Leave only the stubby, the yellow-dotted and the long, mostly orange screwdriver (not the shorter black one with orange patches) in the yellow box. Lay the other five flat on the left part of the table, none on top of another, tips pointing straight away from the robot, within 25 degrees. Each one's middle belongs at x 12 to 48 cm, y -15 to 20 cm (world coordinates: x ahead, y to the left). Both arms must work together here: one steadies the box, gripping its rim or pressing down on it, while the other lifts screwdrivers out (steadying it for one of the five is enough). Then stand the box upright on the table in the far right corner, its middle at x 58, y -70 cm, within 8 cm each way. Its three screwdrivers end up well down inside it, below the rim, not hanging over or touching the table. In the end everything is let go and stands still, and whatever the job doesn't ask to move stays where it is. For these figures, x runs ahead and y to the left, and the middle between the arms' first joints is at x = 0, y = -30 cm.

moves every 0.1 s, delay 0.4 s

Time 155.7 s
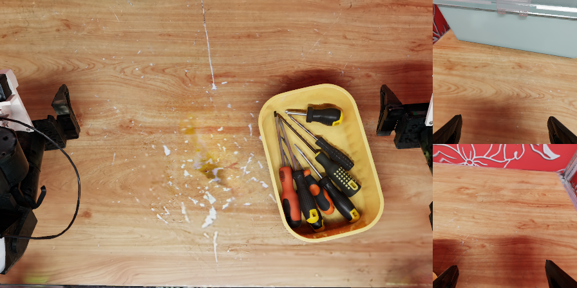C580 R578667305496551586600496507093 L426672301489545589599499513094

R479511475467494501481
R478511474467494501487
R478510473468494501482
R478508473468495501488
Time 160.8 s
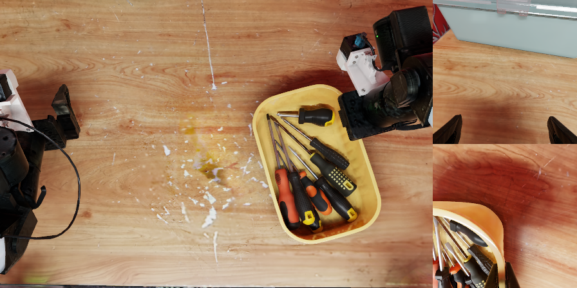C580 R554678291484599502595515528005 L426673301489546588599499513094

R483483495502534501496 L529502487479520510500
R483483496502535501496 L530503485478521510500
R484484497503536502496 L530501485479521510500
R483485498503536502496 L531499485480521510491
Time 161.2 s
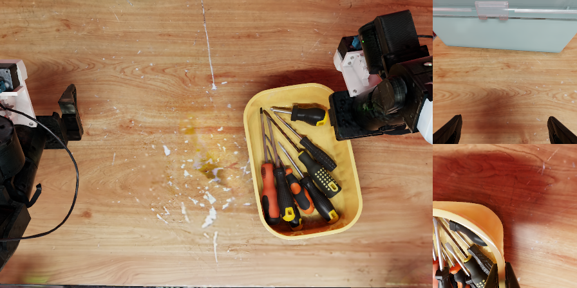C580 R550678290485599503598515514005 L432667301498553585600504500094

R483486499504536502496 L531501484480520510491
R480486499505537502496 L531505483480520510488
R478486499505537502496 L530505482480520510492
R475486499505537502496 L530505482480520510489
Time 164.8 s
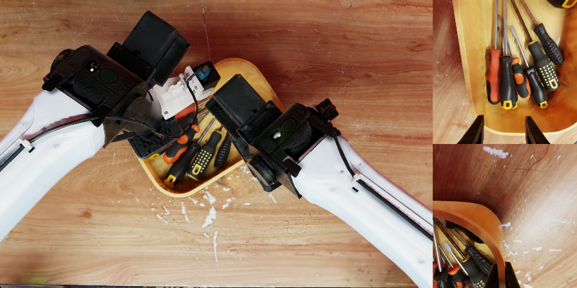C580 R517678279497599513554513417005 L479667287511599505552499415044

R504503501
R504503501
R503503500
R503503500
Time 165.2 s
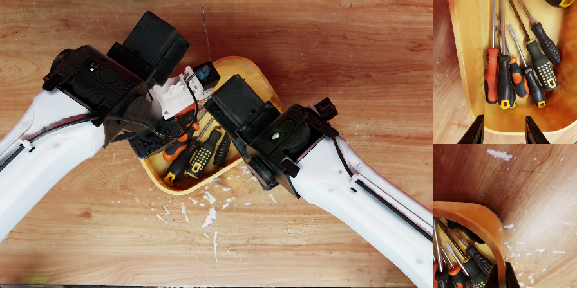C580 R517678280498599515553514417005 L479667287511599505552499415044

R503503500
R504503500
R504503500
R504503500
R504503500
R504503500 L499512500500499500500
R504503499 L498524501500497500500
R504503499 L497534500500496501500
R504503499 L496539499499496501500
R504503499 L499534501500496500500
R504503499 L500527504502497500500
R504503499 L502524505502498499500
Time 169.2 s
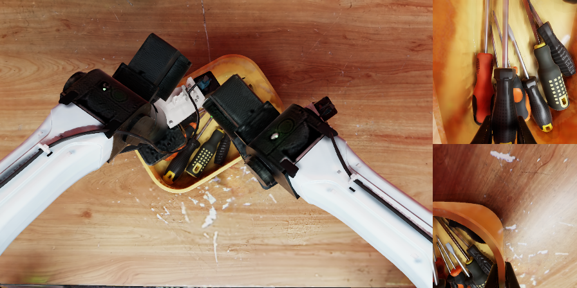C580 R517679281498599517553515417005 L480675287516598510555499417026

R504502498 L500484504503500497490
R504502498 L500484505503500497490
R504502497 L501485505504500497490
R504502497 L502488503503500498490
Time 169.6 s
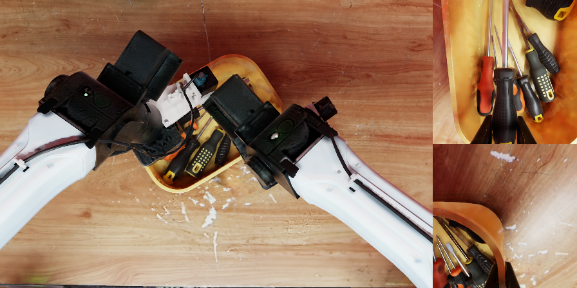C580 R517679281498599517553515417005 L481670286520597512555498417026

R504502498 L502494501
R504502498
R504502498 L501502500
R504502497 L500502499
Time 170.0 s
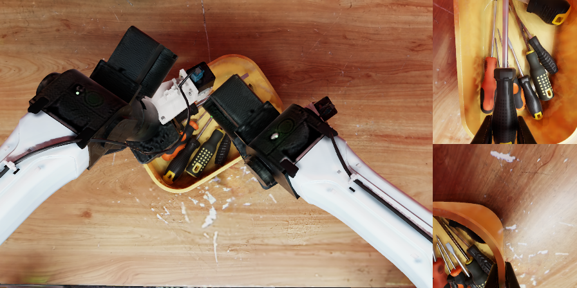C580 R517679281498599517553515417005 L481667287522597514556499417026

R504502497 L501502500
R504502497 L501502500
R504502497 L501502500
R504502497 L500502500
R504502497 L500502500
R504502498 L500502500
R504502498 L500502500
R504502497 L488503500500496500490
R504502497 L476503500500491500490
R504502497 L465504499500488500490
R504502497 L459502498500485500490
R504502497 L460499499502485500490
R504502497 L462499500502484500490
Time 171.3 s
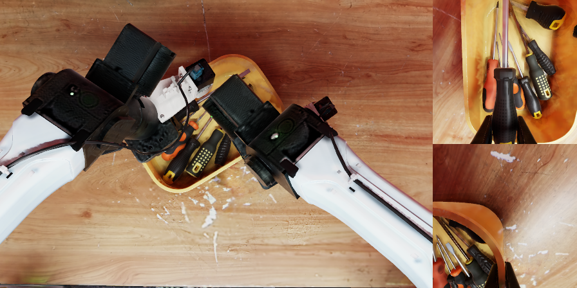C580 R517679281498599517553515417005 L480666288523596515556499417026

R504502497 L462501499502484500490
R504502497 L461503500502484500490
R504502497 L460504500502484501490
R504502497 L460505500502484501490
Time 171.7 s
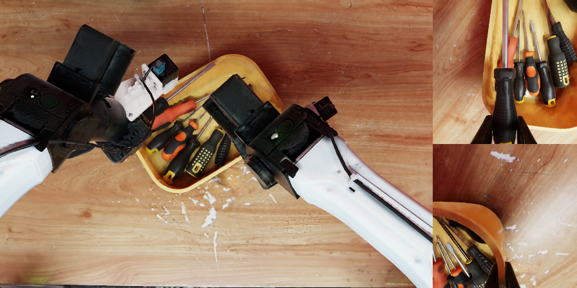C580 R517679281498599517553515417005 L468667288520597516567498425026

R504502497 L461506500502484501490
R504502497 L461507499502484501490
R504502497 L461507499502484501490
R504502497 L461507500502484501490
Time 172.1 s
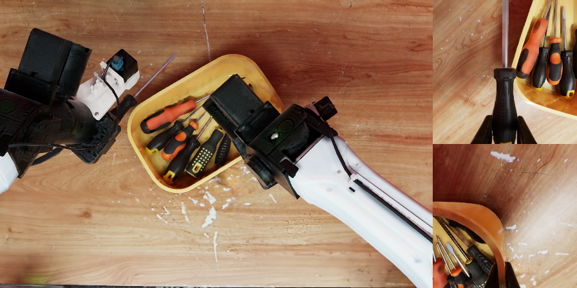C580 R517679281498599517553515417005 L457668288518597519577498436026

R504502497 L461508500502484501490
R504502497 L461509499502484501490
R504502497 L462509498502485502490
R504502497 L462508498502485502490
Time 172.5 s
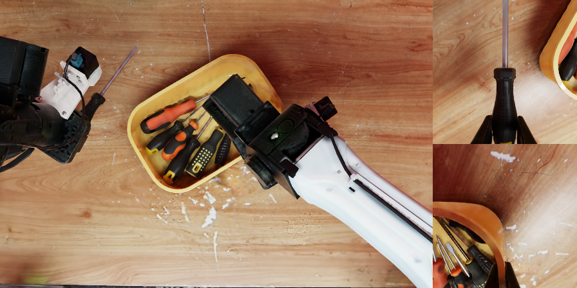C580 R517679281498599517553515417005 L445670288515597521586498449026

R504502497 L462508499503485502490
R504502497 L461508499503484502490
R504502497 L461508498502484502490
R504502497 L462508499502485502490
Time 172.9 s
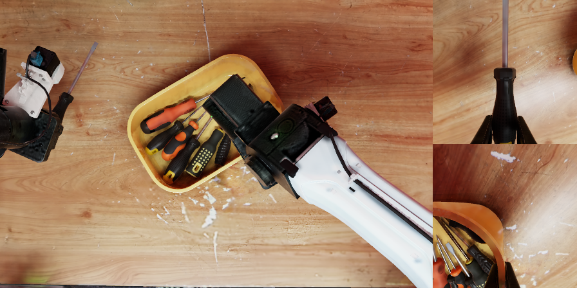C580 R517679281498599517553515417005 L433672288512597523593498463026

R504502497 L462509499502485502490
R504502497 L462512497501485501490
R504502497 L464516496500485501490
R504502497 L468519496499486501490
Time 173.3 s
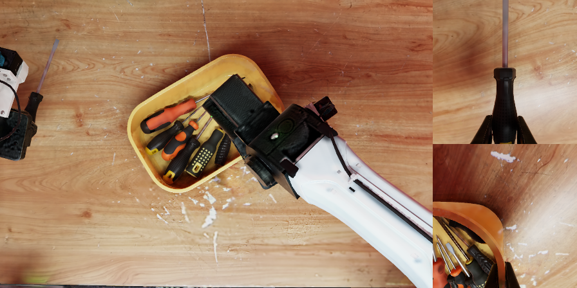C580 R517679281498599517553515417005 L421674288508596525597498478026

R504502497 L477518497499489501490
R503501498 L486520497499493501490
R502501499 L491520497499496501490
R501500499 L494521496499497501490
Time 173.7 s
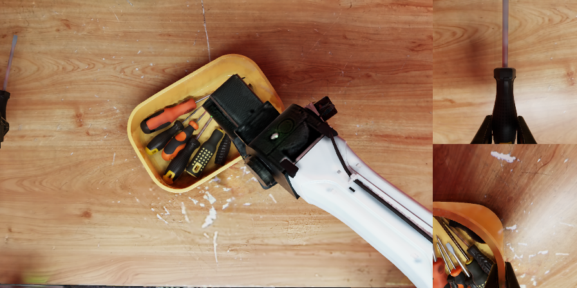C580 R517679281498599517553515417005 L410675288503596528600499492026

L495519496499497501490
R501500499 L495515497
L496514497
L496515496
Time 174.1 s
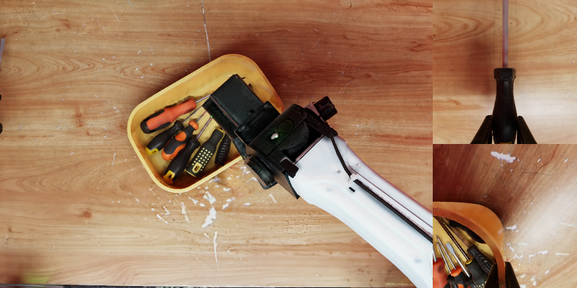C580 R517679281498599517553515417005 L406680288502596528600498498026

L496517495
L496516495
L496513495
L496510495
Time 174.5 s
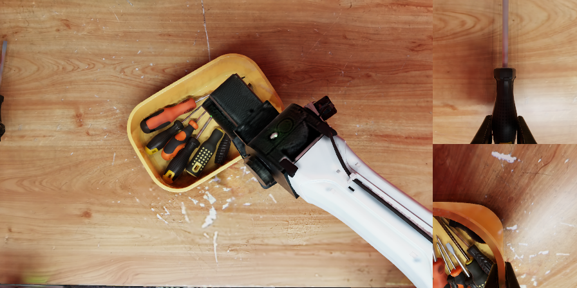C580 R517679281498599517553515417005 L406682289502596528600499498026

R501500499498500499536 L496508495499498501514
R501500499498500499536 L497508494499498501514
R500498497498500500525 L497508494499498501513
R497489497 L497508493498498501500
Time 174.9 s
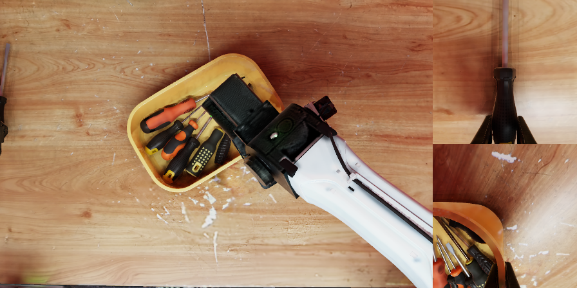C580 R517679281498599517553515417005 L406685289502596528600499498026

R496487498500499503500 L498507493498498501500
R496487499500499504500 L498504496
R496488499500499504500 L499503497
R496490498500499503500 L499501499
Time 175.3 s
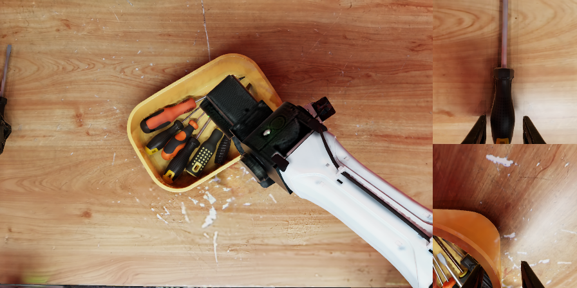C580 R518682281502599516553512416040 L405685289502596529600499498039

R497493499
R498498499
hold
hold
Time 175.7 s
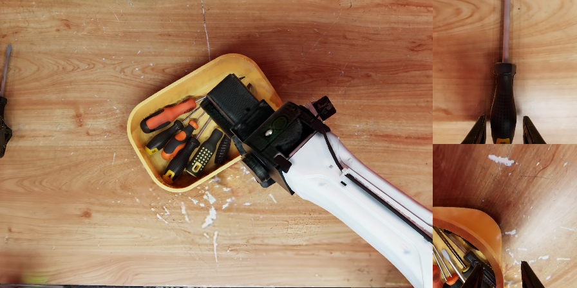C580 R517680281501599516553514416040 L405687288501596528600499499039

R500489497 L503484500
R501477495 L506467500500501500500
R501465494 L516461502500504500500
R501458492 L524457506502507501500
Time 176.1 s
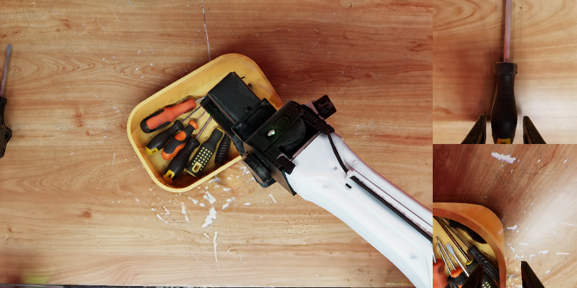C580 R517678281499599516553514416040 L405687288501596528600499500039

R502464491 L532464504501509500470
R504473489 L535471499498509500470
R504485489497500497500 L534473499498509500484
R504491491497501497500 L535472501499509500500
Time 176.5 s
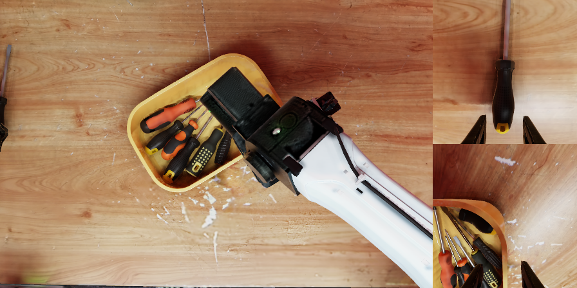C580 R517671281498599517553515416040 L406681288500596527600500499039

R509497485 L535474502500509500500
R513500479 L536476502501508500500
R520503472 L537480502501508501500
R523506469 L537482502501508501500
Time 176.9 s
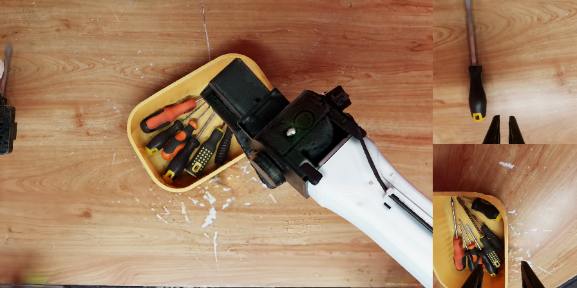C580 R517662280498599517553515416040 L417674289503597525599499489009

R523508470 L537485503501508501500
R521509471 L537487504501508500500
R521509472 L537491504500507500500
R521509472 L537494504500507500500
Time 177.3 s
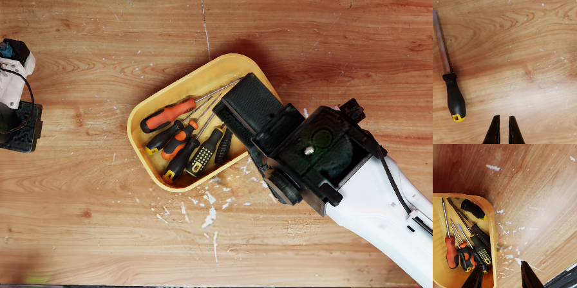C580 R522660274499599516553514416040 L428671289506597523598499479009

R521509474 L537494504500508501500
R520509474 L538494504500508501500
R513508483 L538493506500508500500
R507508491 L538493506500508500500
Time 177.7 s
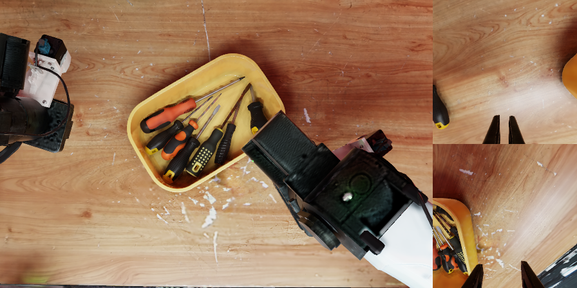C580 R530661264499599515553513416040 L440669290508597523595500469009

R502508497 L538493505500508500500
R502509498 L538493504500508501500
R502509498 L539493503500508501500
R502509498 L538494503500508501500
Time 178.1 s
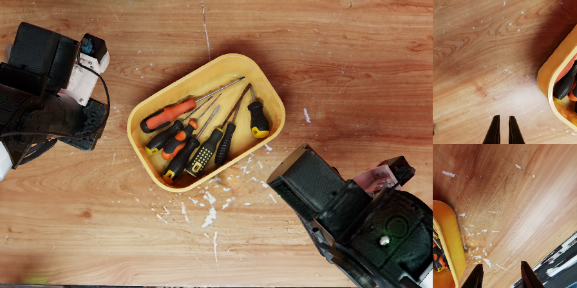C580 R535661257498599516553515416040 L452669291509597521592500461009

R501507498 L538495502500508501500
R500504500 L538495502500508500500
R500503502 L538495502499508500500
R501503502 L538494503499509500500
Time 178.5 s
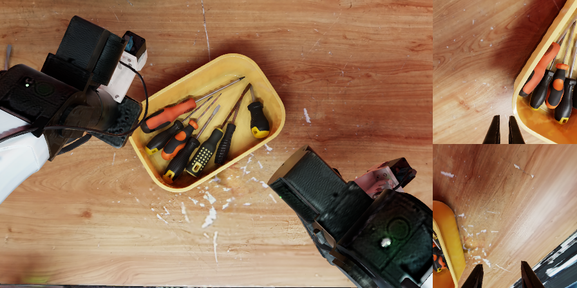C580 R536662256498599516552514416040 L464669293511598519588500452009

R501502502 L538496502499509501500
L539499500499510501500
L527500498499507501500
L521505498499505501500
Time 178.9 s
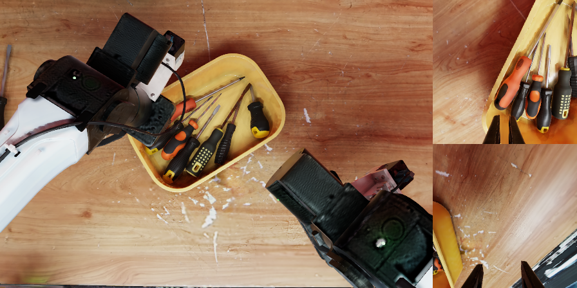C580 R536663256499599515552513416040 L476669294512598518584500445009

L516508499500503500500
L517510500
L516506501
L514506501
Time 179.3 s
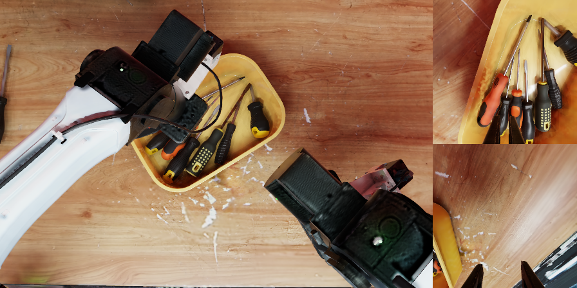C580 R536663256500599515552513416040 L486671295513598516579500438009

L511506501
L510508500
L509510499
L508511497
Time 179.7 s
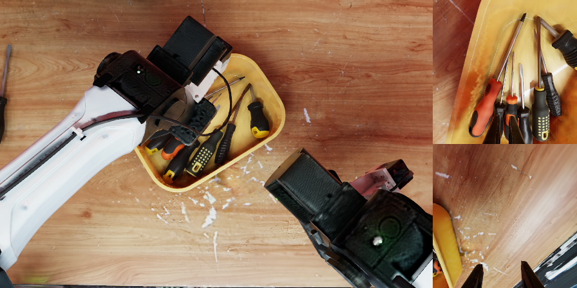C580 R536663256500599515552513416040 L489674294513598515578499437009

L507511497
L507511497
L506508497
L505505497
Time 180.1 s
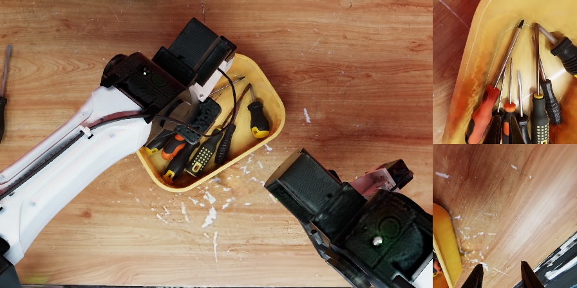C580 R536663256500599515552513416040 L491676295514598516578499438009

L505503497
L505502497
L504502497
L504502496
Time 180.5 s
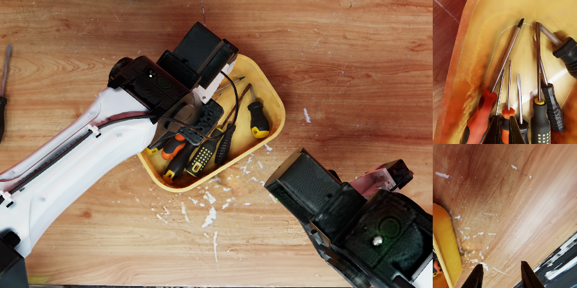C580 R536663256500599515552513416040 L492679295514598516578499438009

L503501497
L502501498
hold
hold
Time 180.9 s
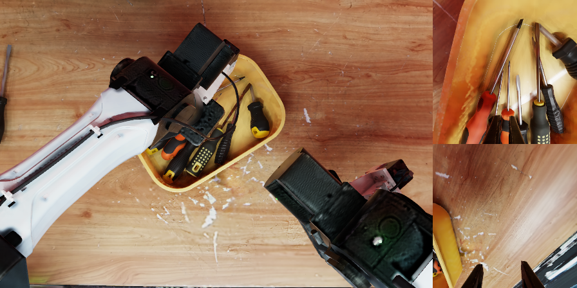C580 R536663256500599515552513416040 L492679295514598516578499437009

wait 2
L501508501
L502516502
L502520502
L502519502
L503515504
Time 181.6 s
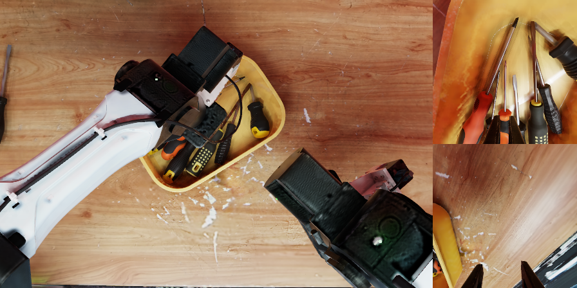C580 R536663256500599515552513416040 L493679295513598516577500437009

L504512505
L504512505
L504514504
L502510503
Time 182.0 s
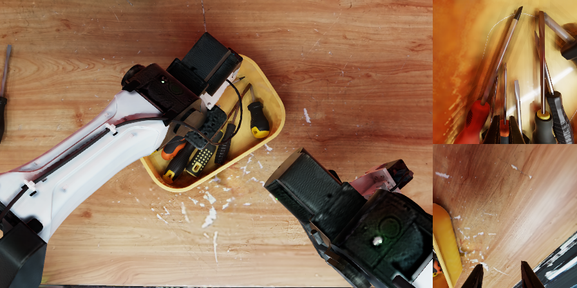C580 R536663256500599515552513416040 L493685295512598515577500437009

L502507502
L501507501
L500508500
L499508499499499501491
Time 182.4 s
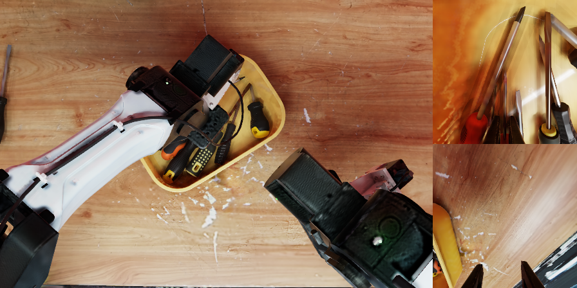C580 R536663256500599515552513416040 L494688296513598516577500437009

L499508499498500501491
L499508497
L499507497
L499507497
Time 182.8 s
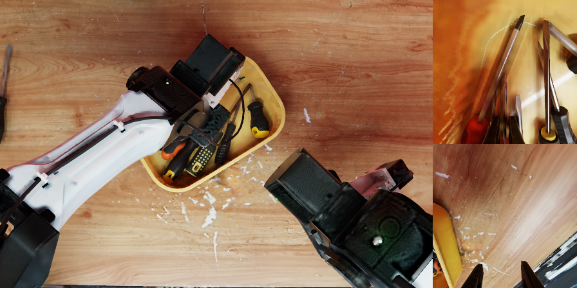C580 R536663256500599515552513416040 L495688297514598517578500437006

L500498499
L502489500
L503472502
L503456502
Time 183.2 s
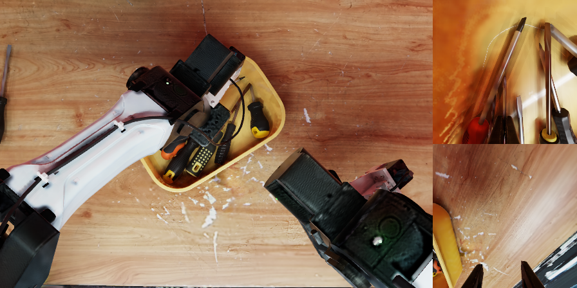C580 R536663256500599515552513416040 L495688297514597518578500437003

L504435503
L504423503
L501438499
L497457494
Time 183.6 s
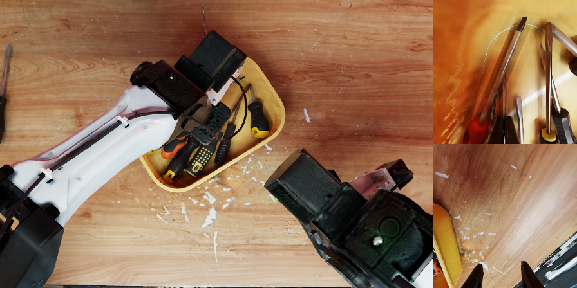C580 R536663256500599515552513416040 L495687297512598515578500437003

L493476490
L495479491
L499477496502500498498
L500477498503500497498
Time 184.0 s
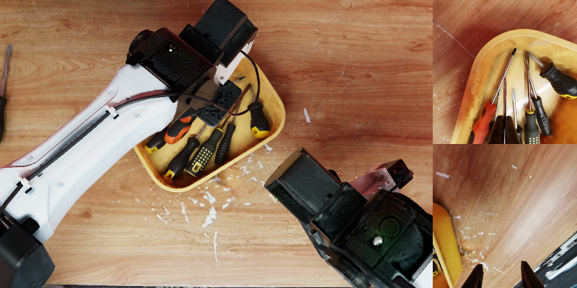C580 R536663256500599515552513416040 L498672301513598516578500437003

L501477499503500497498
L502480501503500496498
L502487501502500497498
L502495502
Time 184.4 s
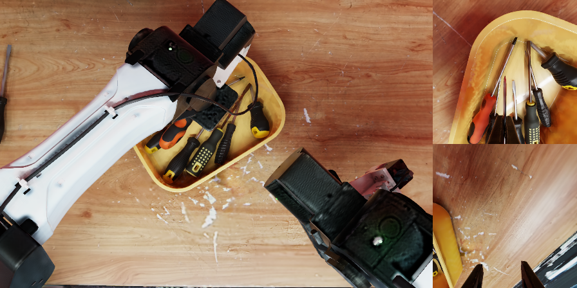C580 R536663256500599515552513416040 L496672298510599513578500437003

hold
L501502501
L501502501
L501503501
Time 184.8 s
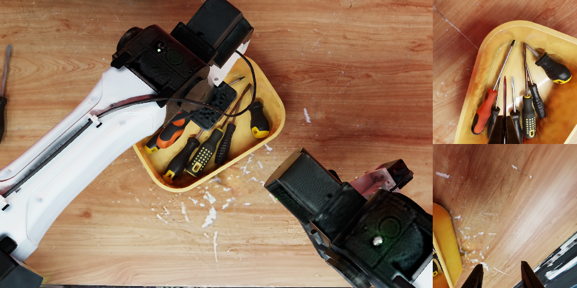C580 R536663256500599515552513416040 L496666298512598516578500437003

L500503501
L500503501
L500503501
L500503501
L500503501
L500503501
L488503502500497501498
L477503503500494501498
L466504503500492501498
L458500503500490501498
L458493505502490499498
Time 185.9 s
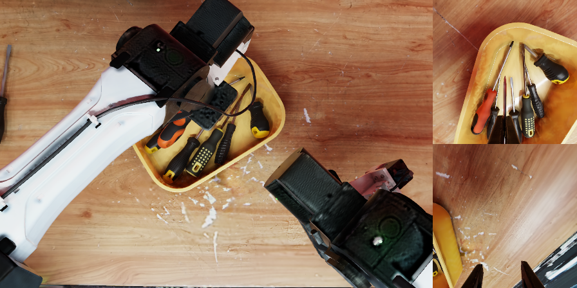C580 R536663256500599515552513416040 L496666298513598516578500437003

L462491505503491499498
L463493504503491499498
L462496503502491500498
L461497502501491500498
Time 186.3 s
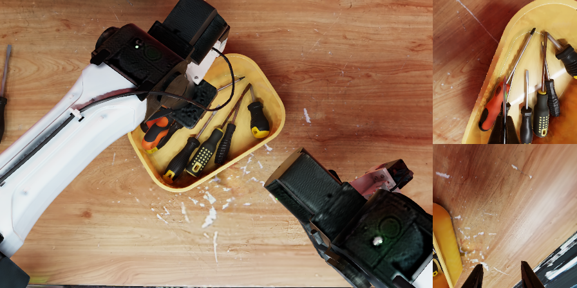C580 R536663256500599515552513416040 L487669299510598514582500443003

L461497502501491500498
L461497502502491500498
L462498501502492500498
L462499501502492500498
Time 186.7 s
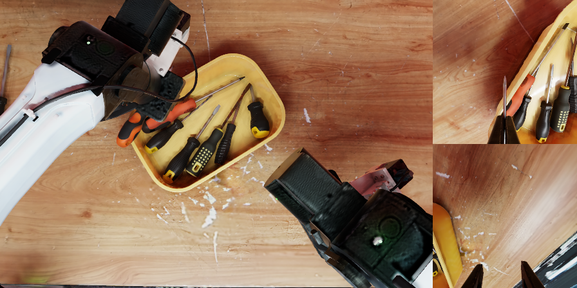C580 R536663256500599515552513416040 L475668301509598516588500452003

L463500501501492500498
L463502501501493500498
L464503501501493500498
L464505500501493500498
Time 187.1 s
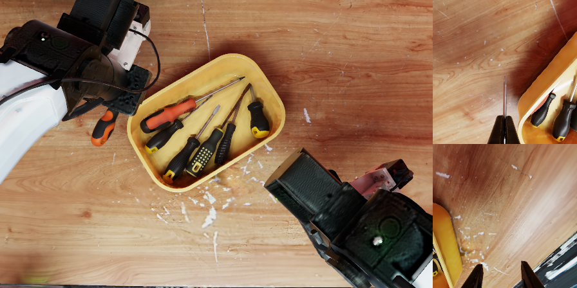C580 R536663256500599515552513416040 L463668303507598518592500462003

L464506500501493500498
L465506500502493500498
L465507500502493500498
L466507501502493500498
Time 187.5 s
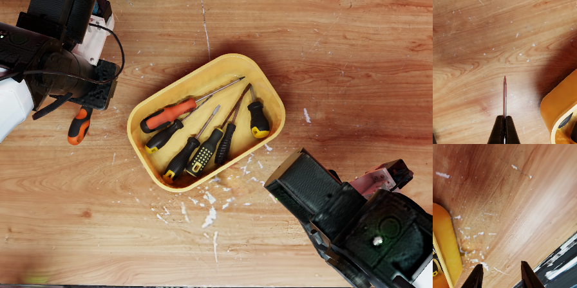C580 R536663256500599515552513416040 L451670304505598518596500472003

L466506502502493500498
L466507502502494500498
L465509501501494500498
L465511500500494500498
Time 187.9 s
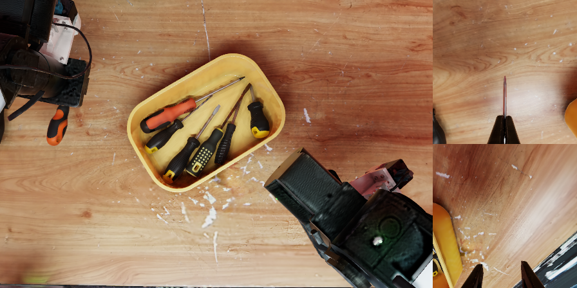C580 R536663256500599515552513416040 L440673305504598518598500482003

L466512499500493500498
L469518499499494500498
L474522497498495500498
L480522497497496500498
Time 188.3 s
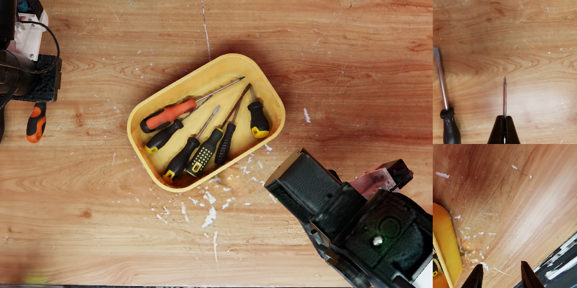C580 R536663256500599515552513416040 L429675307502598521600500491003

L489522496
L495522496
L497522495
L498521494
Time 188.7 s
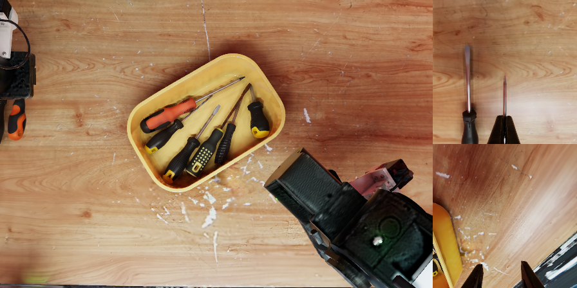C580 R536663256500599515552513416040 L419678308500598522600500500003

L497517495
L498516495
L497517495
L498519493
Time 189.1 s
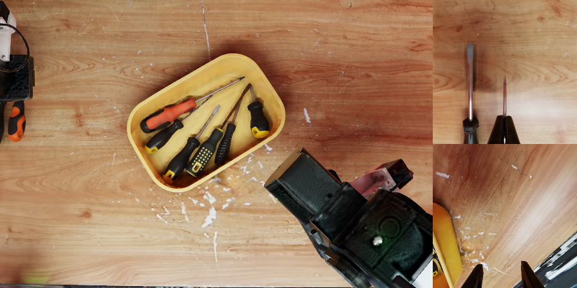C580 R536663256500599515552513416040 L417682308500598522600500501003

L498518493
L498514493
L498511494
L498510493498501500514
